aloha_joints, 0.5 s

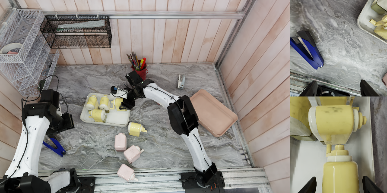R joints 36 135 112 -39 -29 -41, 408 87 65, 6 64 -76, 99 -11 -2, 70. L joints 5 68 65 -76 -2 -15, 217 330 168, 17 6 -98, 34 -94 0, 66. Camera -125 -12 932, 55 -3 -83, -4 -100 1
[0.082, 1.186, 1.133, -1.328, -0.038, -0.255, 0.70, 0.623, 2.358, 1.953, -0.673, -0.499, -0.711, 0.75]

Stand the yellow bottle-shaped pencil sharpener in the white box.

[0.082, 1.186, 1.133, -1.328, -0.038, -0.255, 0.71, 0.644, 1.963, 1.697, -0.857, -0.387, -0.679, 0.80]
